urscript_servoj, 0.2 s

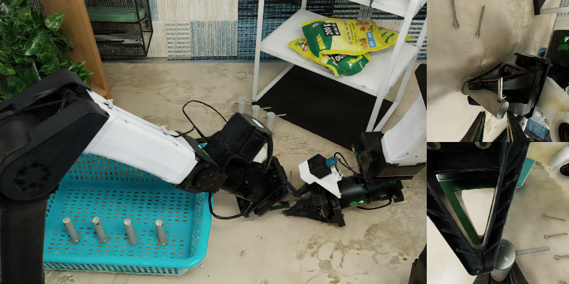R joints 3 111 39 -14 -69 -87, 248 -133 22, -4 94 -35, 100 5 0, 19. L joints -57 109 59 7 15 -74, 233 -122 65, 17 -73 -66, 13 -64 75, 27. Camera -244 0 713, 69 2 -72, 2 -100 -2
servoj([0.0507, 1.9362, 0.6892, -0.2453, -1.2104, -1.5180]) # right
rq_move(203) # right
servoj([-0.9861, 1.8991, 1.0348, 0.1221, 0.2550, -1.2962]) # left
rq_move(181) # left

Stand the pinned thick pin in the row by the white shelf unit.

servoj([0.0517, 1.9027, 0.6914, -0.2752, -1.2062, -1.5114]) # right
rq_move(255) # right
servoj([-1.0021, 1.7756, 0.9769, 0.0457, 0.2488, -1.2584]) # left
rq_move(176) # left
